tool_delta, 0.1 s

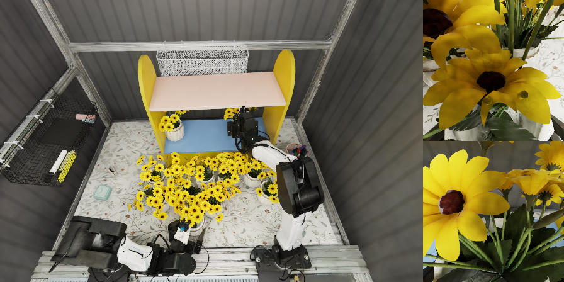R 126 682 655, -3 44 90, 100 -1 4, 90. L -88 833 240, 43 36 83, 88 2 -47, 91. Camera 879, -1 78 63, 100 2 0

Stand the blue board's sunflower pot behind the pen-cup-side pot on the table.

R484501429500500500482 L519496468503501499501
